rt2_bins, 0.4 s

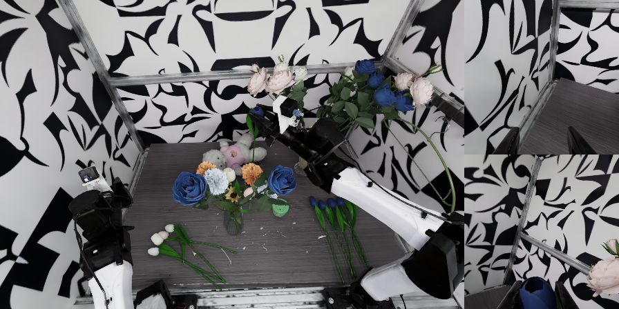R 385 -4 483, 61 74 29, 68 -68 28, 26. L 278 436 325, 88 41 -23, 43 -90 0, 41. Camera -75 68 824, 67 0 -74, -4 -100 -3

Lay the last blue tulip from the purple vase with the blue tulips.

0 125 113 98 118 166 112 191 128 128 128 128 128 128 145
